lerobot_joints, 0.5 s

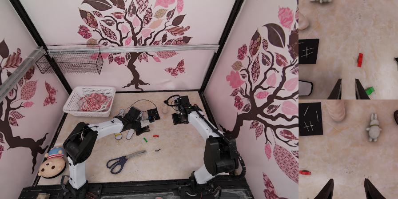R joints 8 90 67 -43 1 -1, 360 -256 127, 41 5 -91, 14 -99 1, 52. L joints -40 113 74 -15 24 34, 332 -56 74, 16 -65 -74, -98 -18 -6, 24. Camera -128 -49 894, 66 -3 -75, -4 -100 0
{"right_j1.pos": 7.8, "right_j2.pos": 89.8, "right_j3.pos": 66.6, "right_j4.pos": -42.9, "right_j5.pos": 0.5, "right_j6.pos": -0.9, "right_grip.pos": 55, "left_j1.pos": -39.6, "left_j2.pos": 113.3, "left_j3.pos": 73.9, "left_j4.pos": -14.6, "left_j5.pos": 24.3, "left_j6.pos": 33.6, "left_grip.pos": 26}

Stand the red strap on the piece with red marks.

{"right_j1.pos": 1.2, "right_j2.pos": 87.9, "right_j3.pos": 66.8, "right_j4.pos": -45.0, "right_j5.pos": -4.0, "right_j6.pos": -8.9, "right_grip.pos": 55, "left_j1.pos": -41.9, "left_j2.pos": 120.9, "left_j3.pos": 83.3, "left_j4.pos": -24.2, "left_j5.pos": 27.3, "left_j6.pos": 39.4, "left_grip.pos": 25}
